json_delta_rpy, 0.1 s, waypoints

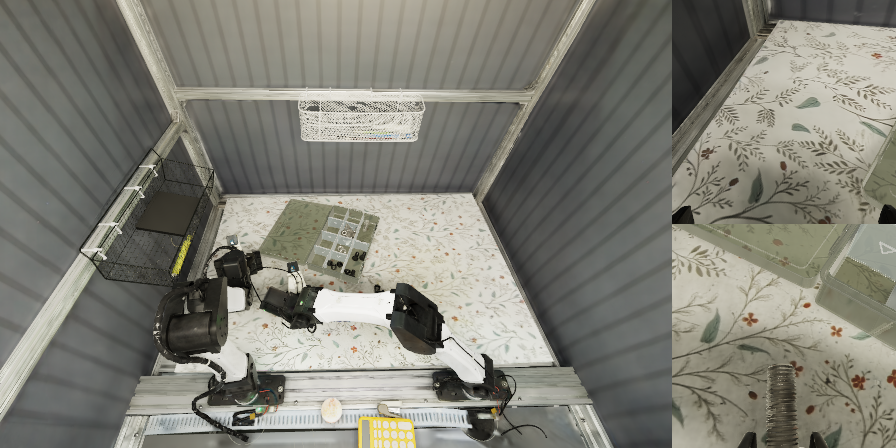R 258 172 71, 69 10 -71, 20 -98 6, 26. L 390 393 81, 85 33 -42, 33 -94 -9, 94. Camera -129 71 877, 63 -1 -77, -2 -100 0

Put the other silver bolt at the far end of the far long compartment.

{"right": {"position": {"x": 41.7, "y": -40.2, "z": 44.7}, "rotation": {"roll": 0.5, "pitch": 1.1, "yaw": 0.9}, "grip": 0.00}, "left": {"position": {"x": 0.1, "y": -0.3, "z": 0.1}}}
